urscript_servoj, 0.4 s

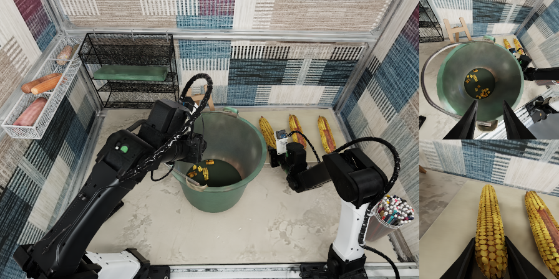R joints 15 115 43 49 6 -6, 473 -199 41, 91 12 -41, 19 -97 13, 47. L joints -38 71 94 -66 -1 -21, 253 115 356, 59 -43 -68, -37 -89 25, 40. Camera -147 94 885, 62 -2 -79, -2 -100 1
servoj([0.2643, 2.0031, 0.7451, 0.8571, 0.1113, -0.1073]) # right
rq_move(127) # right
servoj([-0.6611, 1.2320, 1.6472, -1.1521, -0.0241, -0.3635]) # left
rq_move(147) # left

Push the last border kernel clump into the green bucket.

servoj([0.2637, 2.0213, 0.7444, 0.8752, 0.1097, -0.1030]) # right
rq_move(58) # right
servoj([-0.6611, 1.2320, 1.6468, -1.1506, -0.0241, -0.3636]) # left
